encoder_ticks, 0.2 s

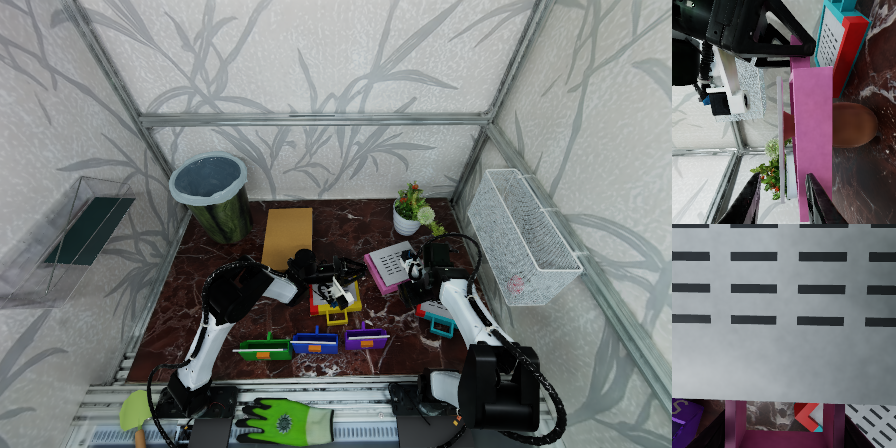R joints -3 73 46 -43 -9 -21, 269 -291 100, 34 14 -93, 34 -94 -2, 64. L joints -41 133 66 67 43 91, 333 -144 122, 9 -100 0, 1 0 -100, 32. Camera -116 -58 893, 64 -1 -77, -1 -100 0
2018,2876,2569,1558,1946,1814,64,1580,3560,2800,2806,2540,3085,32

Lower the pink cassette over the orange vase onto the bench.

2022,2897,2569,1562,1948,1817,50,1580,3560,2800,2806,2540,3085,32
